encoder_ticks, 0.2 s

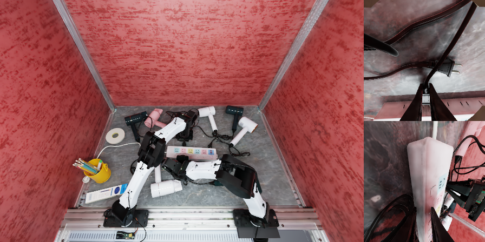R joints 64 122 72 -18 44 -31, 300 35 29, 75 -7 -65, 65 -4 76, 27. L joints -33 145 127 -66 -1 -28, 427 26 20, 9 -2 -100, -11 -99 1, 15. Camera -90 44 877, 62 0 -78, 0 -100 0
2772,3433,2871,1840,2553,1699,27,1670,3700,3490,1299,2032,1734,15

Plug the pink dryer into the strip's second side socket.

2770,3435,2867,1838,2539,1695,26,1665,3672,3434,1336,2023,1730,0
